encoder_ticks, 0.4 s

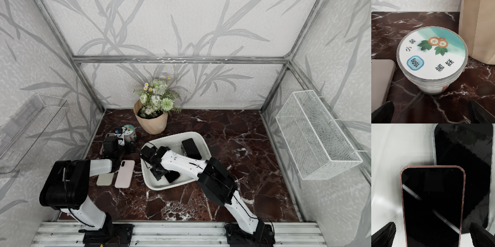R joints 59 131 106 -58 16 20, 287 70 37, 30 -5 -95, 56 -80 22, 87. L joints 2 100 37 30 1 0, 434 317 56, 84 2 -55, 2 -100 0, 87. Camera -60 -28 847, 62 0 -78, 0 -100 0
2714,3536,3252,1390,2233,2280,87,2072,3187,2473,2385,2055,2053,87

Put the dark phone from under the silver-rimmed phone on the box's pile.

2710,3538,3235,1411,2231,2274,88,2072,3187,2473,2385,2055,2053,88
